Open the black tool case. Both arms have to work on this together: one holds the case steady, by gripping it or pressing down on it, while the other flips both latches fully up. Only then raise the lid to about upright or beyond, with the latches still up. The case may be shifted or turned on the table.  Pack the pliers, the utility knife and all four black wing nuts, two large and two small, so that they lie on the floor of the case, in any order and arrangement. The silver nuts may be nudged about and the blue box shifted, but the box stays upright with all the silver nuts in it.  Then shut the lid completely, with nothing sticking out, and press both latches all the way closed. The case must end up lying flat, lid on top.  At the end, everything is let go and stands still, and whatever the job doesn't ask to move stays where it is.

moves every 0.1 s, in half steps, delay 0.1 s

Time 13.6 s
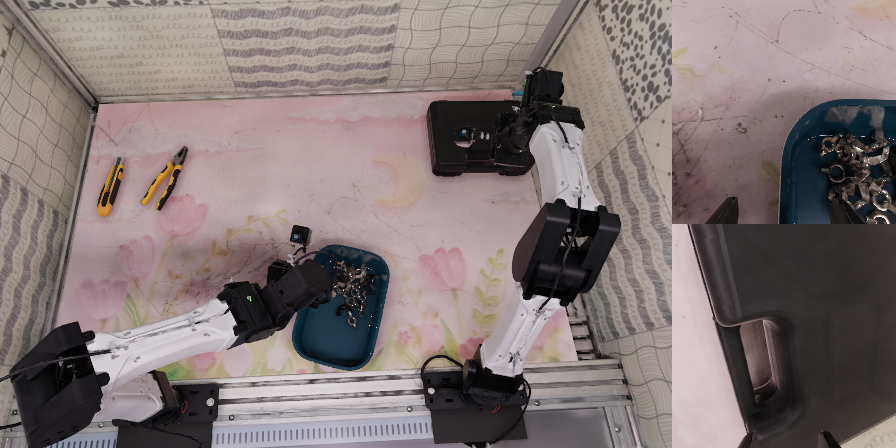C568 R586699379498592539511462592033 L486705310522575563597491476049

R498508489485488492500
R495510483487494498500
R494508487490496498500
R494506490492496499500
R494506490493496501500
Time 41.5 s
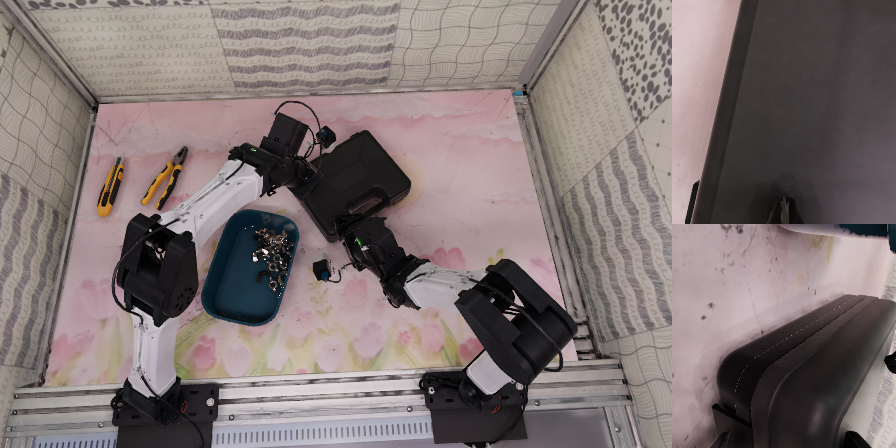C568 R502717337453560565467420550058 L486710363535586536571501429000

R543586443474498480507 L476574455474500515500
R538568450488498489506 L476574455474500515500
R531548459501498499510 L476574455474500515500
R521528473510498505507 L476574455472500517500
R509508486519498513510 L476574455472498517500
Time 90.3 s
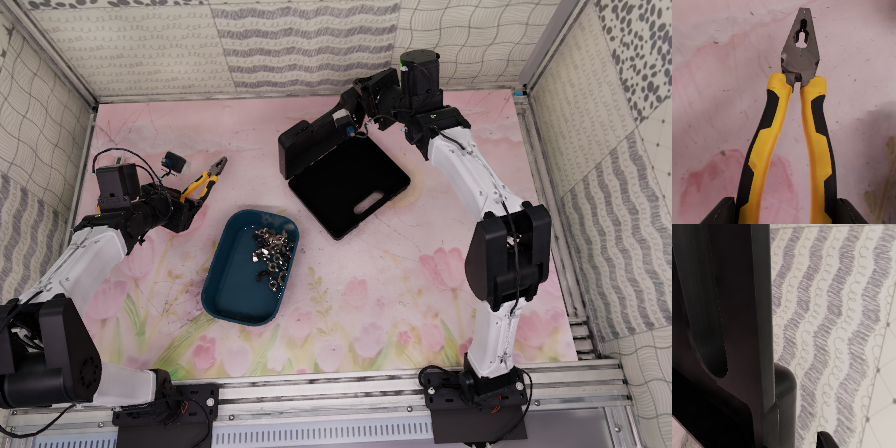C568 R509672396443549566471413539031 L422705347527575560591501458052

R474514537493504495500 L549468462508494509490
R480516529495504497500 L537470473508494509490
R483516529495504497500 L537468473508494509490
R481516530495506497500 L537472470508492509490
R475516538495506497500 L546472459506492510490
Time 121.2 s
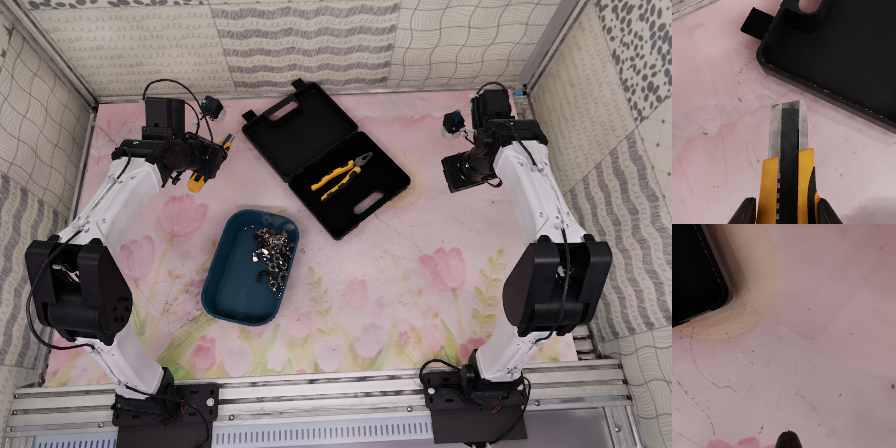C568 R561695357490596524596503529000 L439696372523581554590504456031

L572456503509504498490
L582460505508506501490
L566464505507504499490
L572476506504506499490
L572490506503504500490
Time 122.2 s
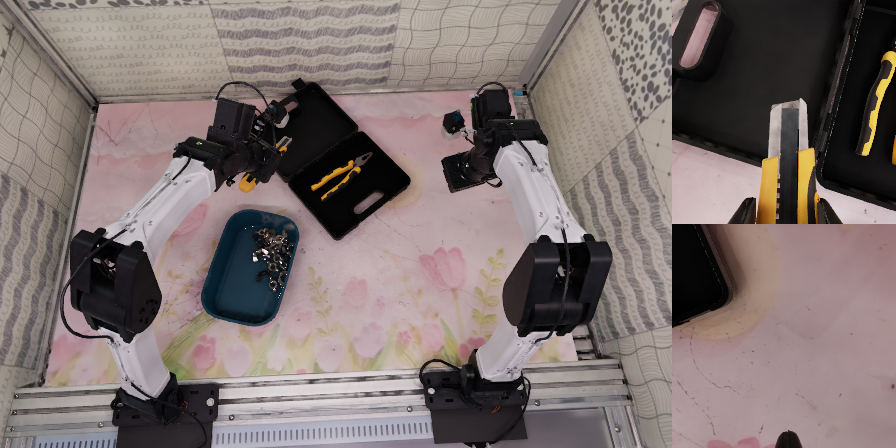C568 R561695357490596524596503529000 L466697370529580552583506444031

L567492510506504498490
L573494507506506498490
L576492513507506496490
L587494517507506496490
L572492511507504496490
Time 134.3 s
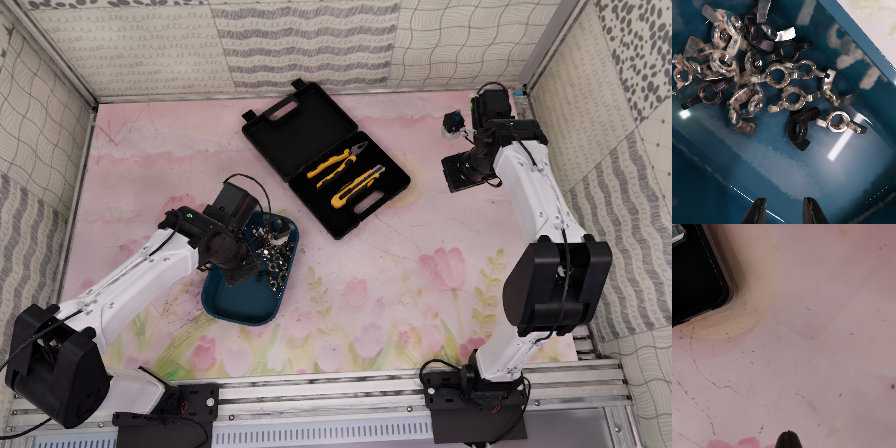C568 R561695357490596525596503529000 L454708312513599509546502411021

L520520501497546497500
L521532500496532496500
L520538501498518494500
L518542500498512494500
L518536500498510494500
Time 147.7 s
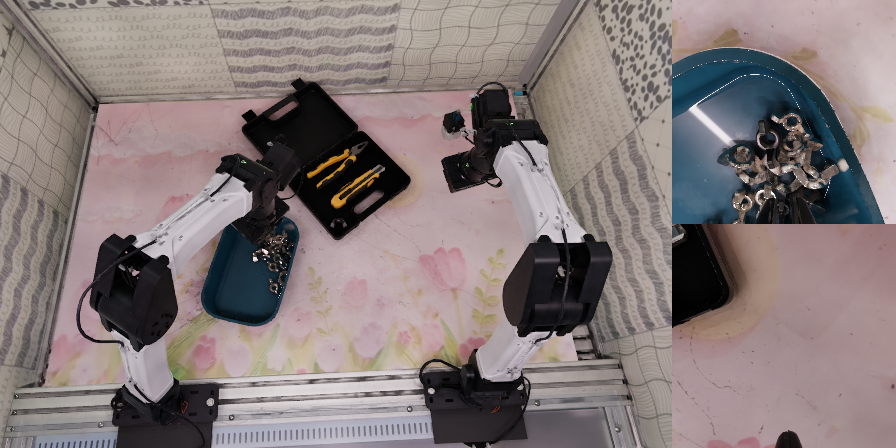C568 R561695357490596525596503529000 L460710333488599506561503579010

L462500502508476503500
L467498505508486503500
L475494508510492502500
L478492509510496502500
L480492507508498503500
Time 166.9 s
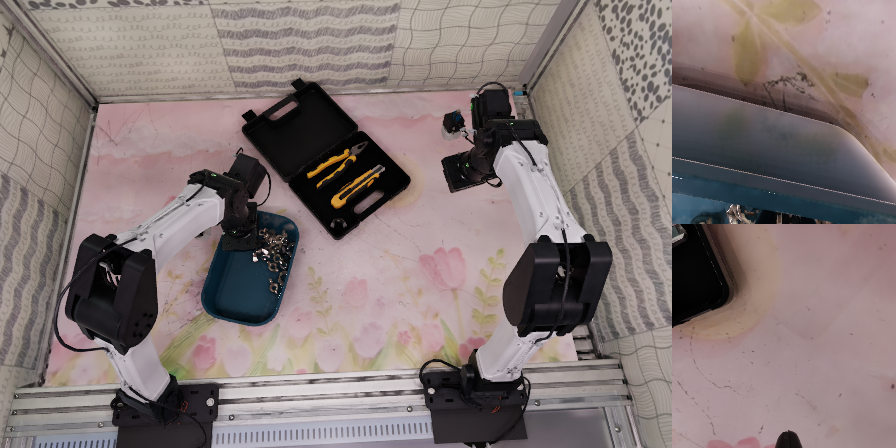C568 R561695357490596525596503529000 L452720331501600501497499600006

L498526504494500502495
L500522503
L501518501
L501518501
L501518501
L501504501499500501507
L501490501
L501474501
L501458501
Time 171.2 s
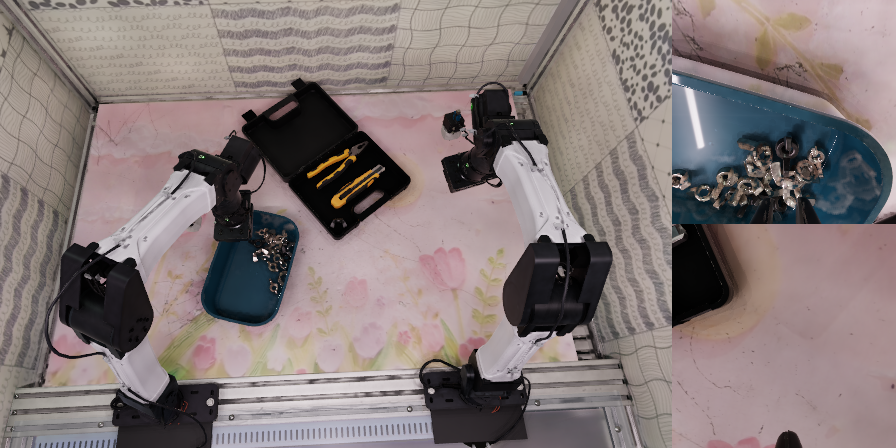C568 R561695357490596525596503529000 L451710331500600498496502600019

L509548510
L508538512
L507540507
L504544502
L503542500
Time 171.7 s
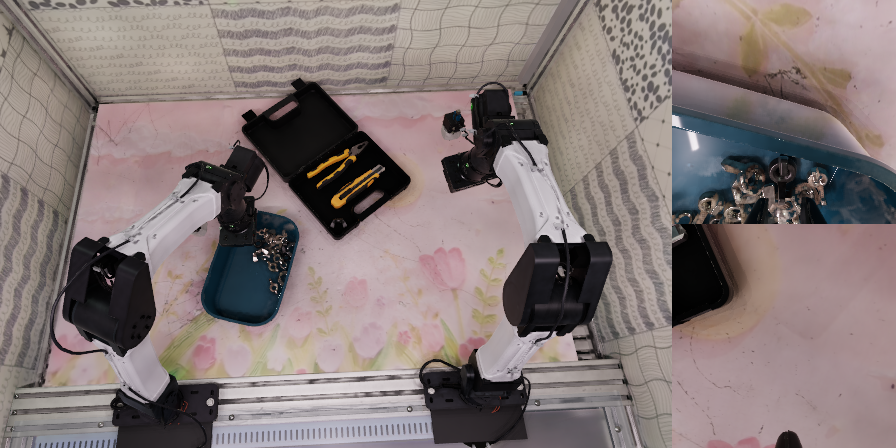C568 R561695357490596525596503529000 L452716332501600501496499600019

L503538500
L503534500
L503532500
L501532499
L500534497
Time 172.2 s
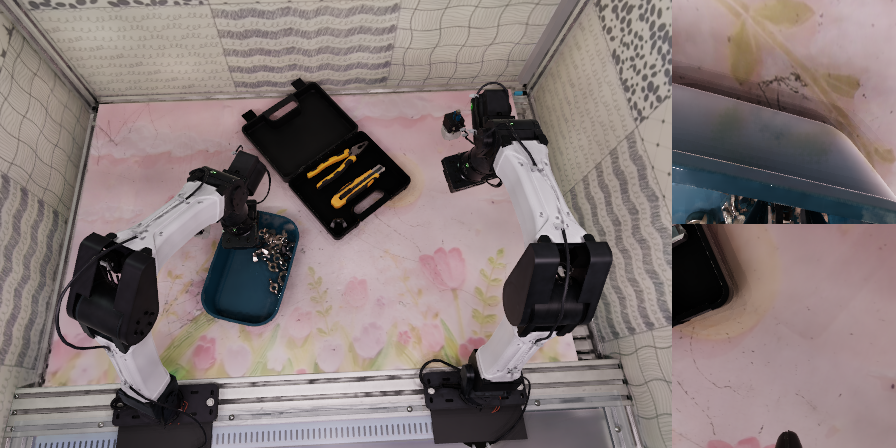C568 R561695357490596525596503529000 L452720332501600501496499600019

L500528497
L499524496
L500518494
L500516494
L500516494494502502500
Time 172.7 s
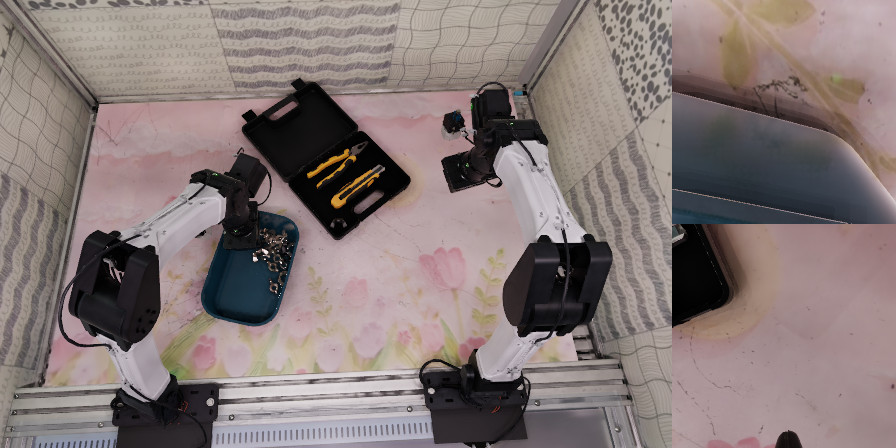C568 R561695357490596525596503529000 L452722333501600501496499600019

L500514494
L500512494
L500506497
hold
hold
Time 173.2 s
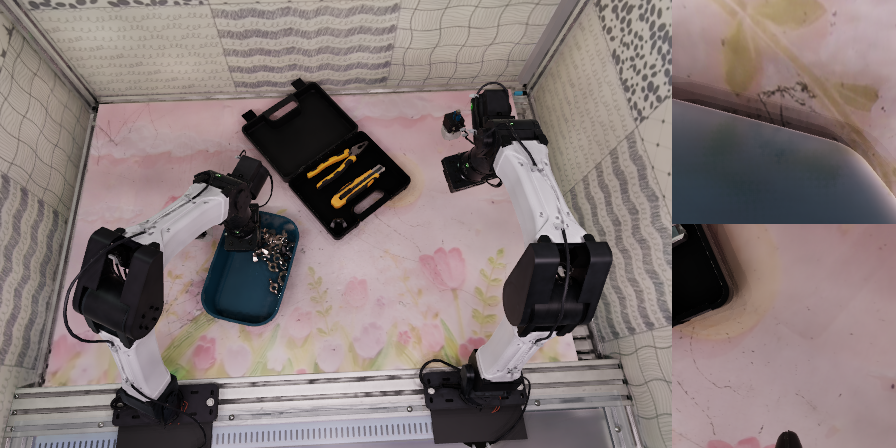C568 R561695357490596525596503529000 L452724332500600499496501600019

hold
L500498500500500500495
L500498500500500500495
L500498500500500500494
L500498500500500500495
L500498500500500500495
L500498500500500500495
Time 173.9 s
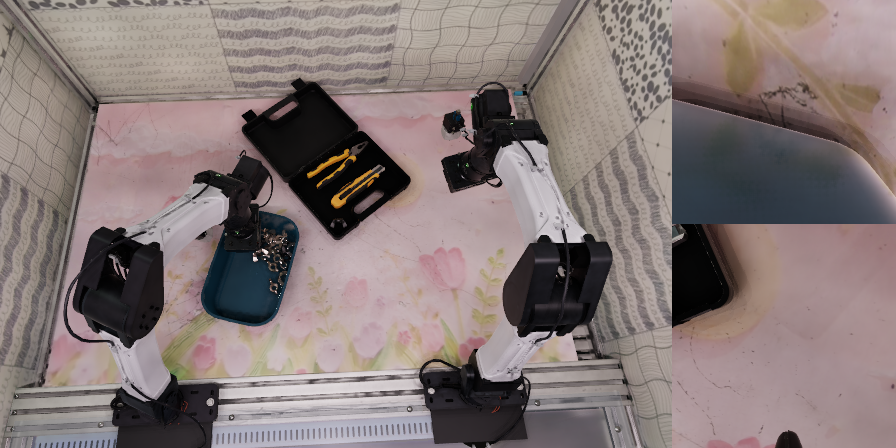C568 R561695357490596525596503529000 L452724332500600499496501600010

L500498500500500500495
L500498500500500500495
L501498501501500499495
L500498503501500499495
L501498501501500499507
hold
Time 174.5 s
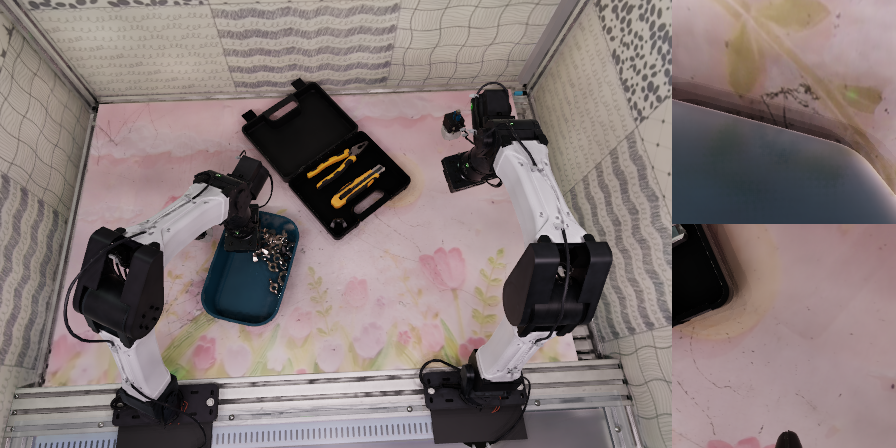C568 R561695357490596525596503529000 L452724332500600499496501600006

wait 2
L501484501
L501470501
L501448501
L501430501
L500408500
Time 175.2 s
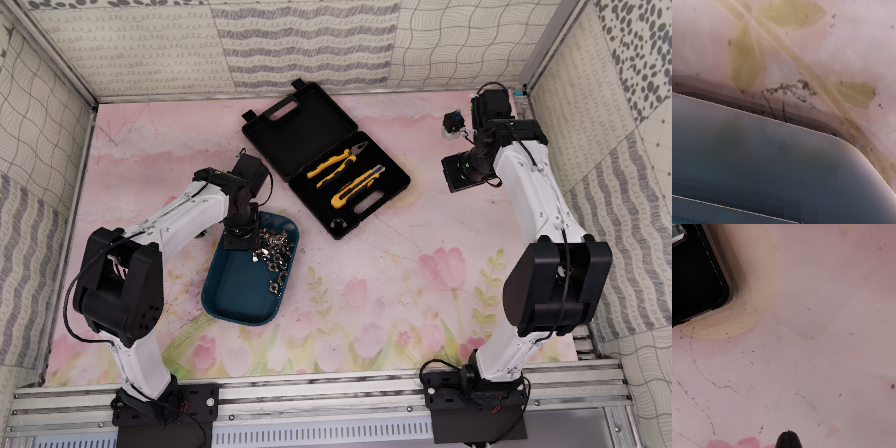C568 R561695357490596525596503529000 L452721332500600498496502600006

L498390494
L496386490
L495390486
L494426481
L494456478
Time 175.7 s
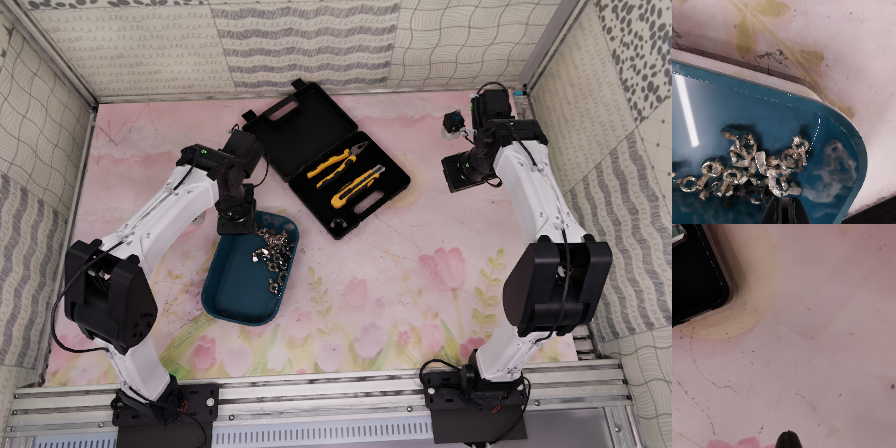C568 R561695357490596525596503529000 L453704335501600501496499600006

L494480478
L495484486
L498482491
L500482494
L500484497
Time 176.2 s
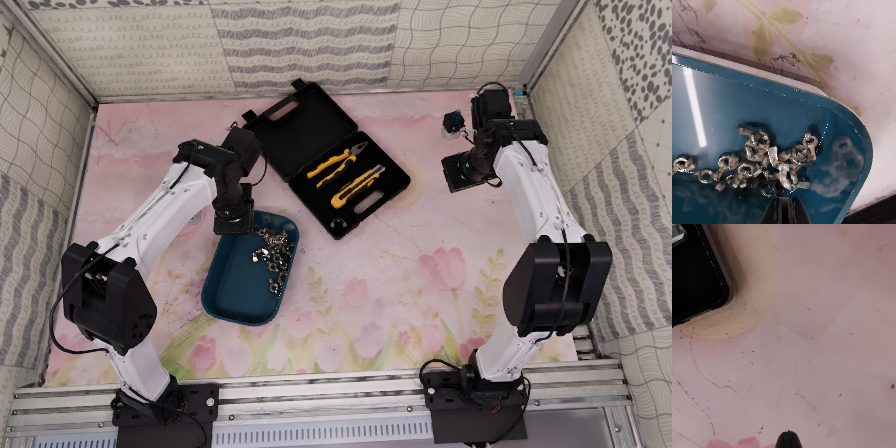C568 R561695357490596525596503529000 L452702332500600498496502600006

L501486499
L501492501
L501496501
hold
hold
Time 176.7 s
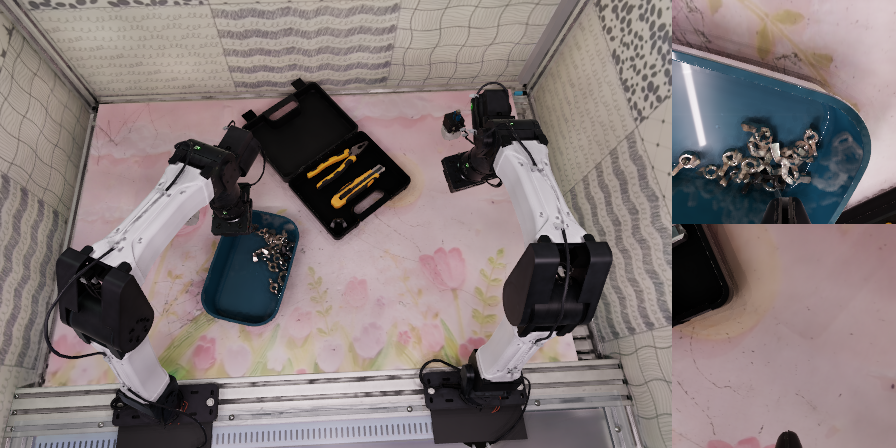C568 R561695357490596525596503529000 L452700332500600499497501600006

L515490514504514504500
L530480524508530509500
L540476534510542515500
L538490533507548520500
L532510530504550526500
L528516529504550529500
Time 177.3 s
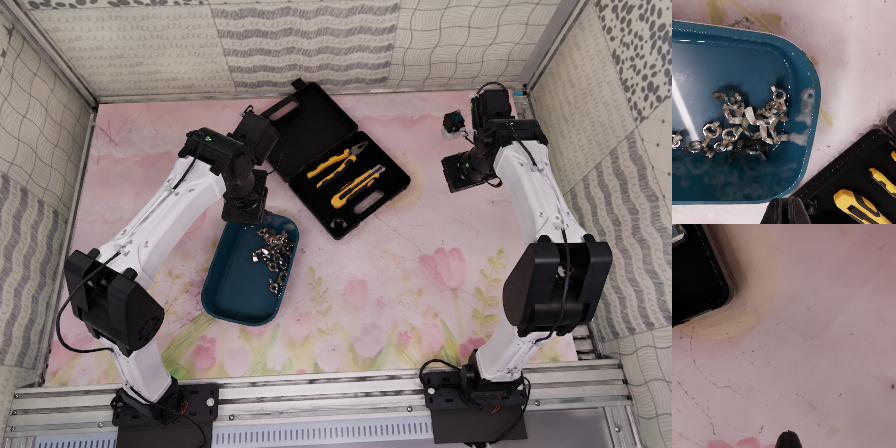C568 R561695357490596525596503529000 L461691337499599510518490598006

L531516532507552529500
L533516535507552529500
L536522535508552530500
L539528535508552530500
L542538532509552532500
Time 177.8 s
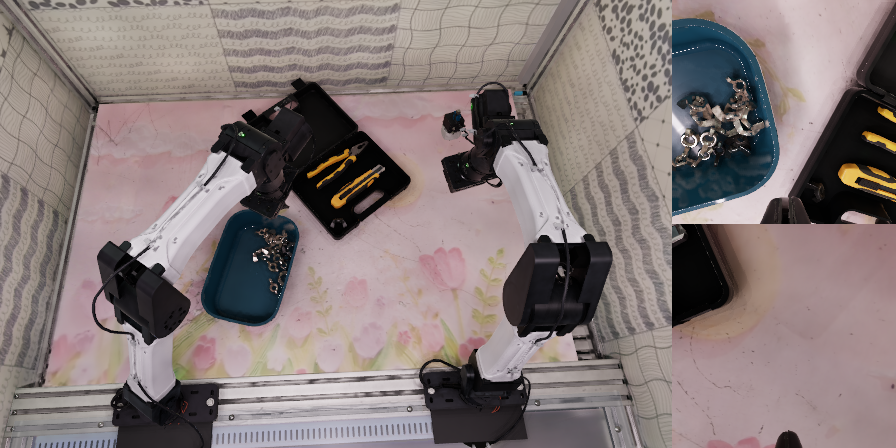C568 R561695357490596525596503529000 L471690342492598519549487586006

L545542533509552532500
L547548536512550532500
L550552538514550531500
L556558539517550531500
L560562541517550531500
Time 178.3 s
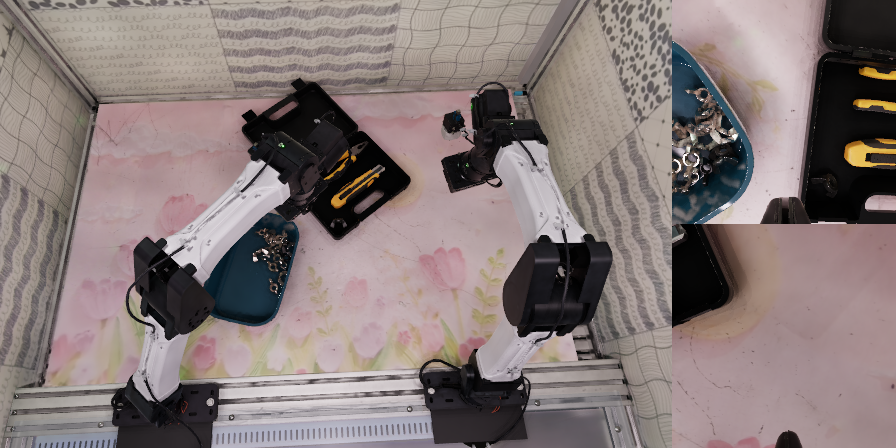C568 R561695357490596525596503529000 L481695343485595528575492566006

L563566541518550529500
L563570541519548531500
L546582537517536522500
L528596531513522518500
L508606527509512513500
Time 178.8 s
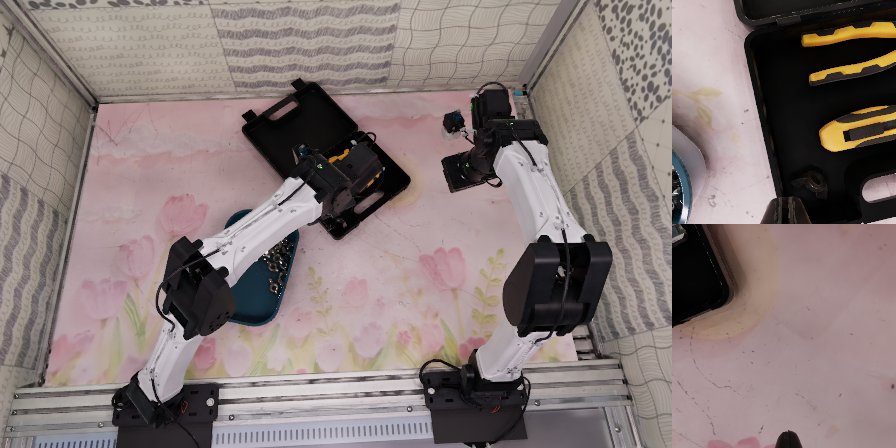C568 R561695357490596525596503529000 L493704345484591539590498543006

L503604527506506510500
L503592527507502507500
L501582526507500507500
L500564521505500506500
L495552518504500507500
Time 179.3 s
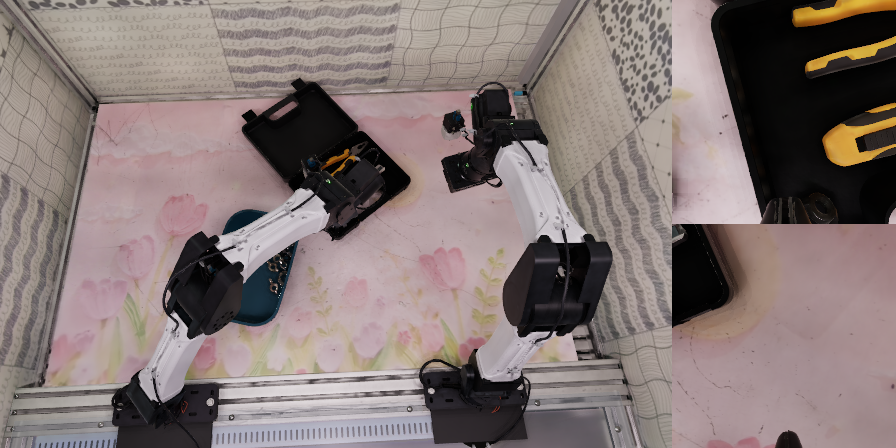C568 R561695357490596525596503529000 L494715346484590541591498541006

L492544515504500507514
L491542514502500509512
L488542511502500509507
L488540511501500510500
L490538506501500510500
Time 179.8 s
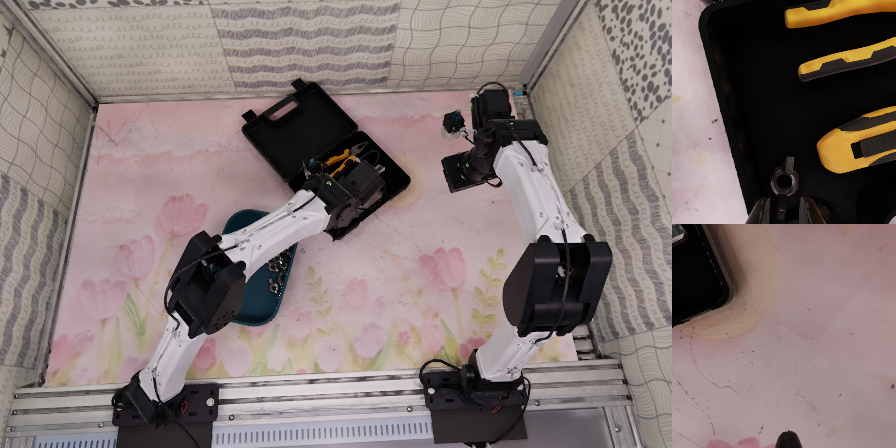C568 R561695357490596525596503529000 L494717347484589542591498541018

L494528505501500507500
L497494503
L496466498
L501434489
L507402483
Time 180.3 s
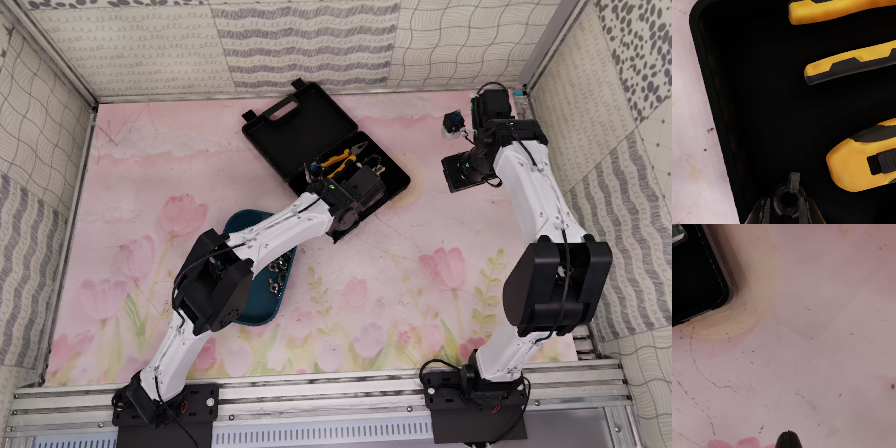C568 R561695357490596525596503529000 L493719348480589542591501540018

L503398479500504497500
L493406471500508497500
L485426468500522500500
L485430471503536497500
L489436478505548493500
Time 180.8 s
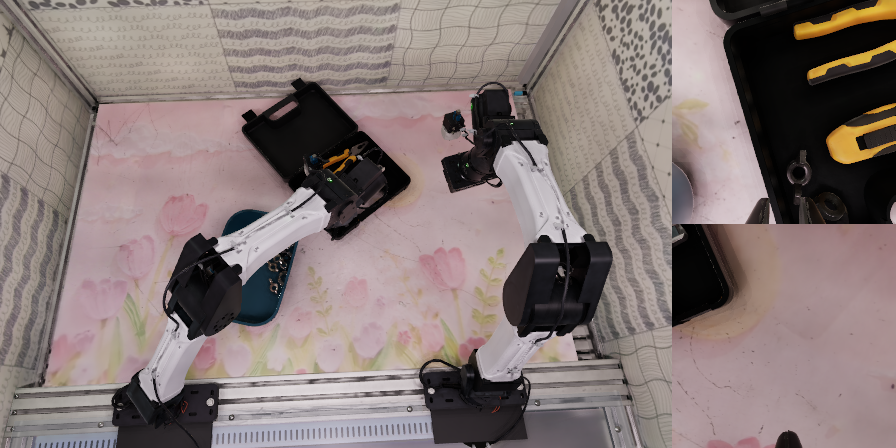C568 R561695357490596525596503529000 L490709344480588542594505533018

L498438489508554488500
L505440493508556485500
L504444499510558484500
L504446499508558482500
L504448496508560482500
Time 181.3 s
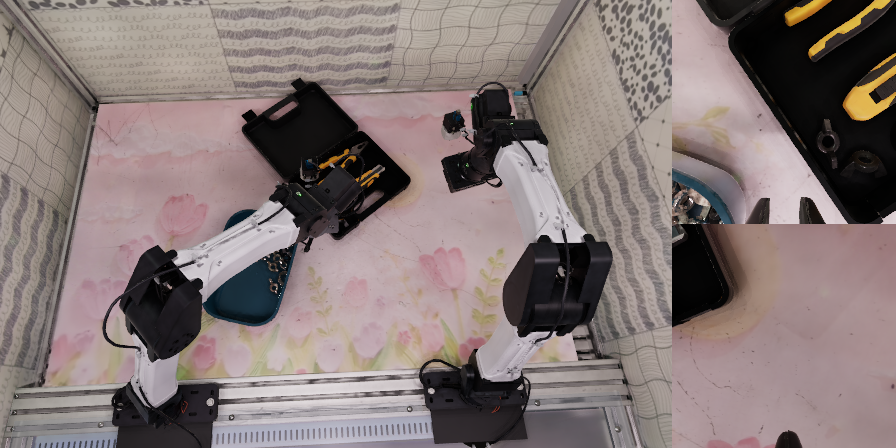C568 R561695357490596525596503529000 L485706339494589545600506502018

L507448496510562481500
L509450495511562482500
L509452495511562482500
L510452494511564482500
L509456492511564482500
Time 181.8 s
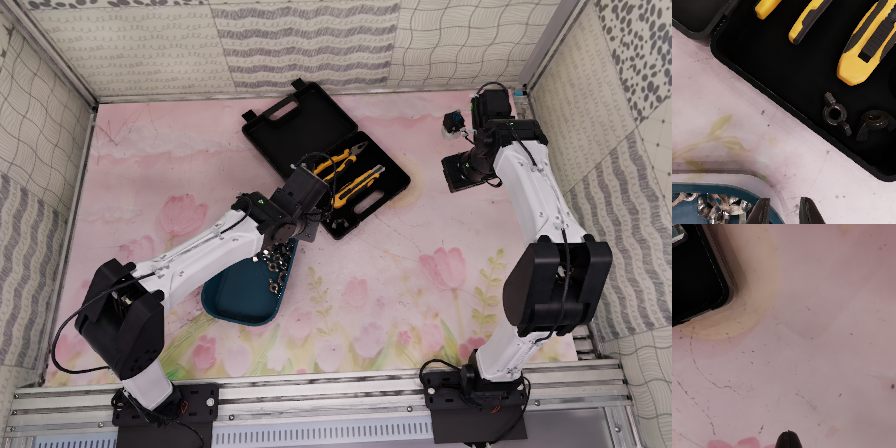C568 R561695357490596525596503529000 L480706337511589543595504469018

L506456489511564482500
L508460488513564481500
L507462486513566481500
L508464485513566481500
L509466486513566481500
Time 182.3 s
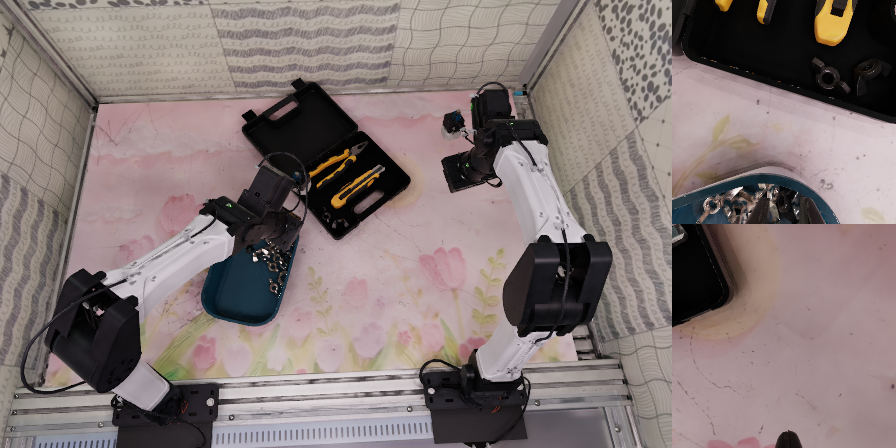C568 R561695357490596525596503529000 L473707334526589536580502440018

L510468484513566481500
L508470482513566481500
L508472482513566481500
L508472482511566479500
L511476479510568481500
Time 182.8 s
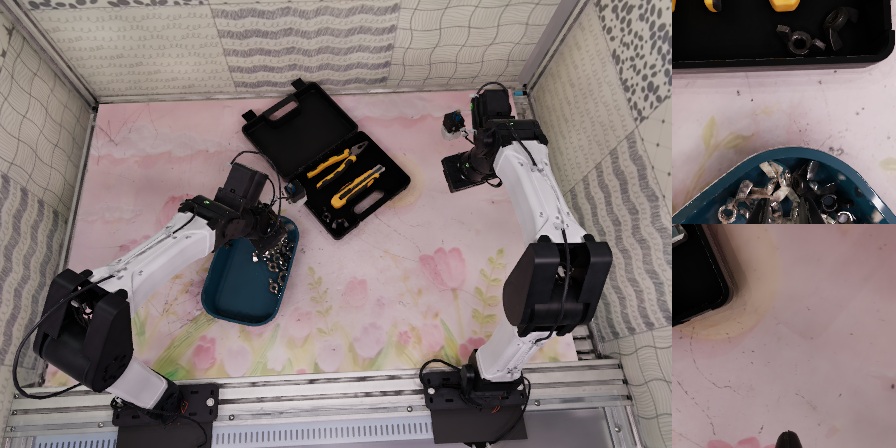C568 R561695357490596525596503529000 L469710333539588526555501416018

L511484477508568482500
L514496474504562483500
L516506475502554485500
L519496483502540485500
L523492490504526483500
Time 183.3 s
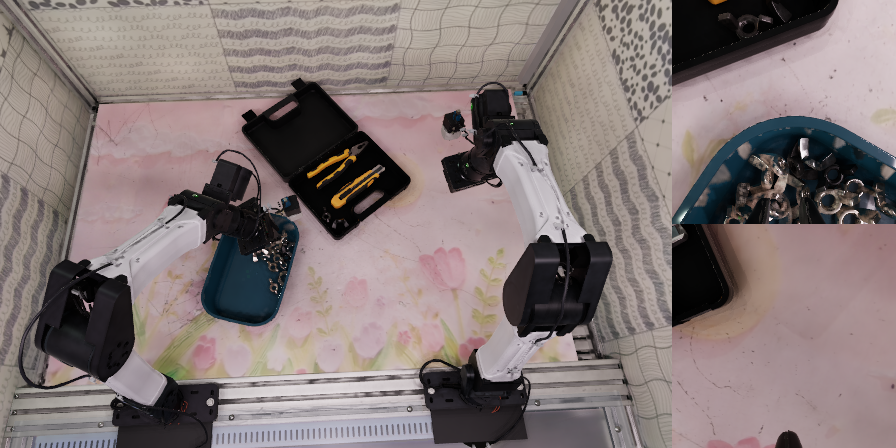C568 R561695357490596525596503529000 L466714330547587514526501404018

L526490493502516485500
L524494494501510483500
L523498496500506484500
L524500494500506484500
L524498497500506484500
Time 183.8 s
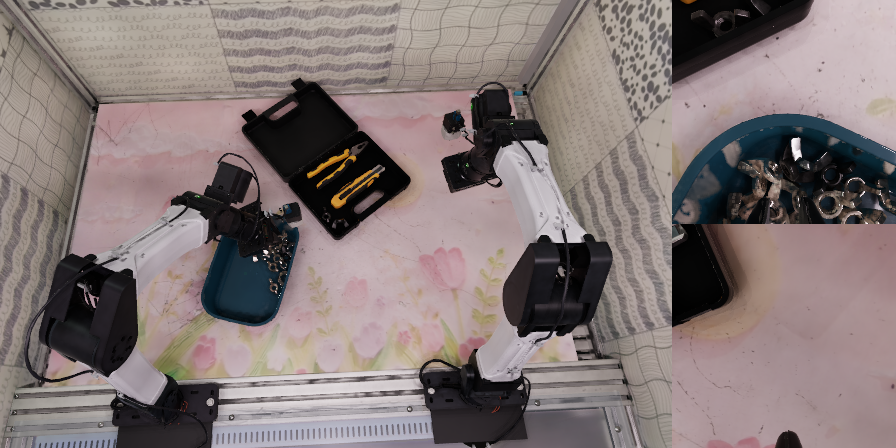C568 R561695357490596525596503529000 L467716329548587512522502402018

L526498499500506484500
L524494497500504484500
L524488497500504484500
L523482496500504484500
L523480499500504484500
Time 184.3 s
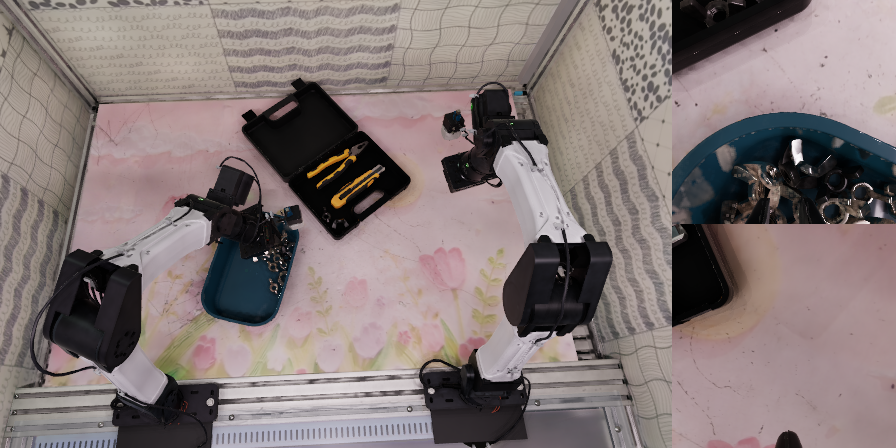C568 R561695357490596525596503529000 L467719329548587512522502402018

L521480497500504484500
L523480496500504484500
L520482496499504487500
L516484497499502490500
L509486498499502493500
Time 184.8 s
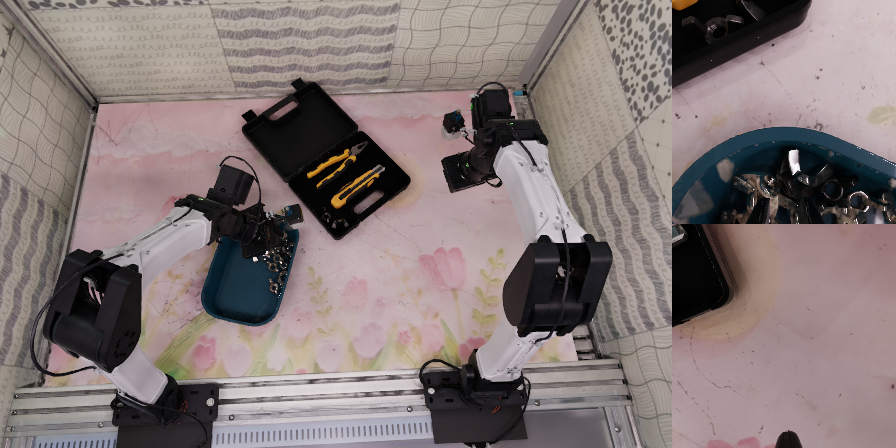C568 R561695357490596525596503529000 L469718329552585511520500402018

L506490500
L501492501
L500492503
L500494503
L500494503
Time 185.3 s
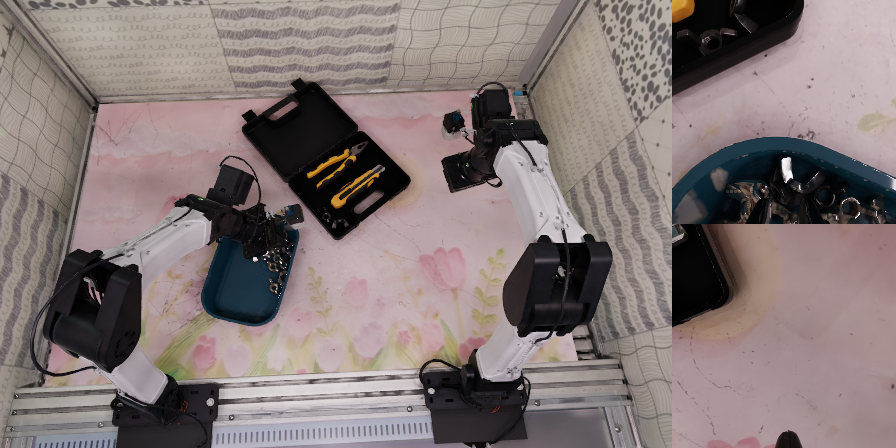C568 R561695357490596525596503529000 L470717329554584510519499402018

L500494503
L498494504
L500494503
L500494503
L500496503
L499496501
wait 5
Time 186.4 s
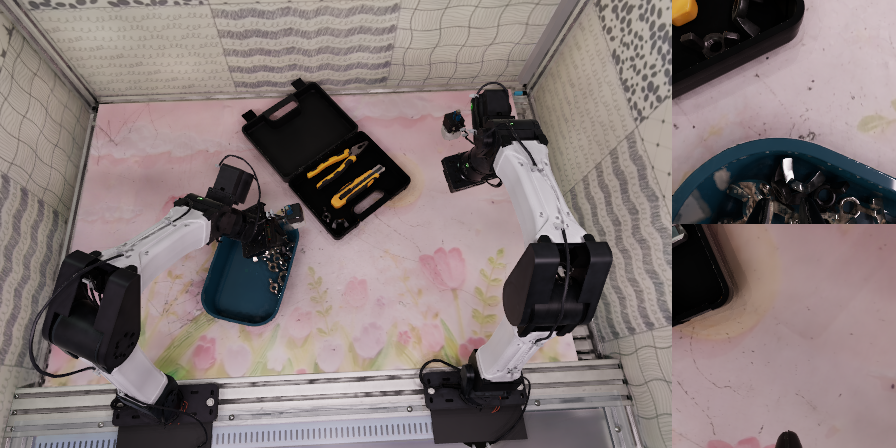C568 R561695357490596525596503529000 L470717329554583510519499402018

hold
L499502496498508507500
L501504489493516514500
L501508483490524519500
L500520473486530523500
L495540459479532527500
L490548453476532530500
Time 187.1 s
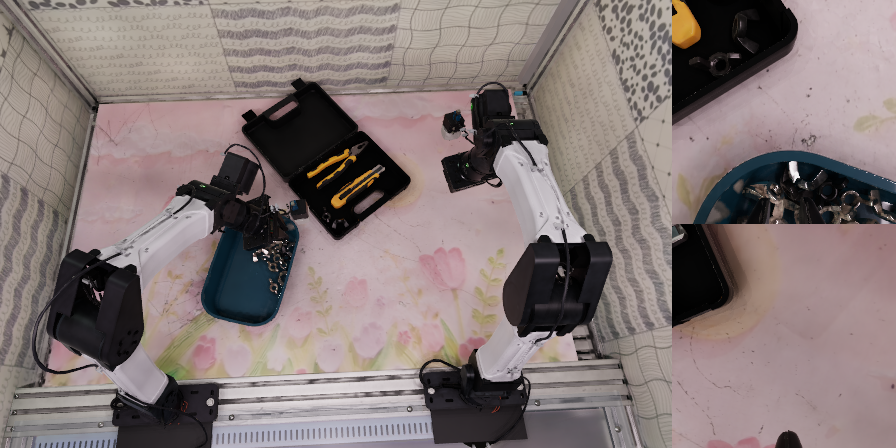C568 R561695357490596525596503529000 L471712330549587504508500400018

L490544453476534530500
L490538455476534530500
L488536457476534530500
L487538455476534530500
L488546457479526524500
